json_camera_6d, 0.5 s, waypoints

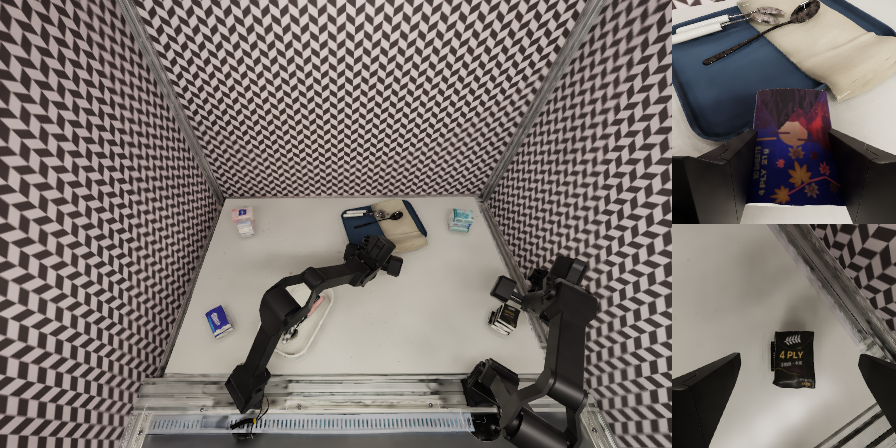R 509 223 751, 25 31 92, 81 45 -37, 86. L 137 106 963, 26 -15 95, 94 26 -21, 42. Camera 878, -1 -63 -78
{"right": {"position": [0.509, 0.223, 0.751], "rotation": [0.526, -0.839, 0.136, 0.813, 0.450, -0.370], "gripper": 0.086}, "left": {"position": [0.137, 0.106, 0.963], "rotation": [0.219, -0.952, -0.213, 0.940, 0.264, -0.215], "gripper": 0.042}}

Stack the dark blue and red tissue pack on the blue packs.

{"right": {"position": [0.509, 0.223, 0.751], "rotation": [0.526, -0.840, 0.135, 0.813, 0.450, -0.369], "gripper": 0.086}, "left": {"position": [-0.019, 0.051, 0.941], "rotation": [0.097, -0.979, -0.178, 0.988, 0.116, -0.101], "gripper": 0.040}}
